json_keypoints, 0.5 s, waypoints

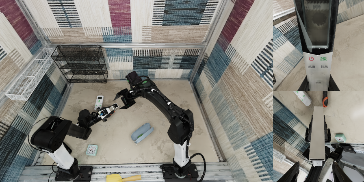R 318 45 253, -3 73 -68, -68 -51 -52, 57. L 352 106 141, 62 -78 -8, -70 -50 -51, 28. Camera -114 -61 890, 64 0 -77, -2 -100 -1
{"right": {"points": [321.3, -42.8, 334.4, 343.8, 64.6, 272.6, 291.6, 25.2, 232.7]}, "left": {"points": [277.7, 199.8, 150.6, 335.6, 94.2, 129.0, 368.9, 118.2, 153.6]}}

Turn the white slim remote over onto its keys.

{"right": {"points": [320.5, -25.8, 318.7, 343.1, 80.6, 255.5, 291.2, 41.5, 216.6]}, "left": {"points": [277.2, 199.4, 150.1, 340.0, 97.1, 132.1, 364.6, 115.2, 150.5]}}
